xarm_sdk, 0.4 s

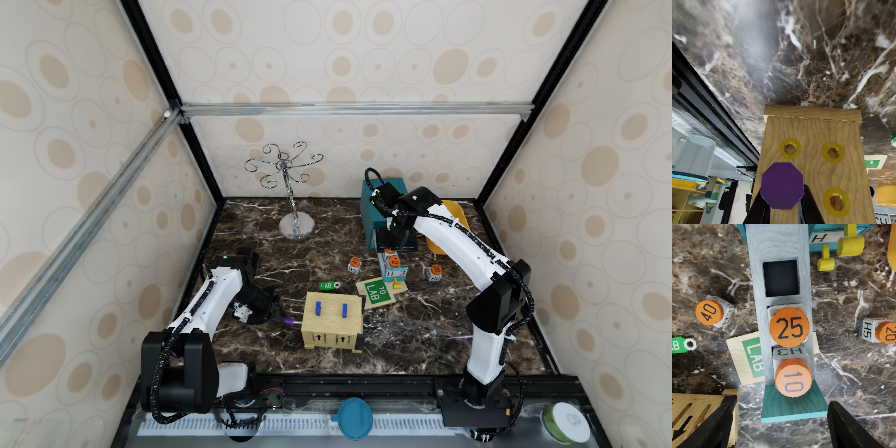R 335 -100 212, 22 -3 -97, 0 -100 3, 64. L 161 217 119, -13 -51 -85, 99 -9 -10, 17. Camera -137 68 883, 65 0 -76, 0 -100 1
right.set_servo_cartesian([335.1, -100.2, 212.2, 178.1, -12.8, 0.7])
right.set_gripper_position(582)
left.set_servo_cartesian([161.3, 216.6, 119.3, -173.3, 31.2, 88.2])
left.set_gripper_position(160)

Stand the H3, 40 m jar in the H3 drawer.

right.set_servo_cartesian([348.8, -55.2, 204.5, 176.4, -21.6, -10.5])
right.set_gripper_position(586)
left.set_servo_cartesian([161.3, 216.8, 119.1, -173.3, 31.2, 88.2])
left.set_gripper_position(0)
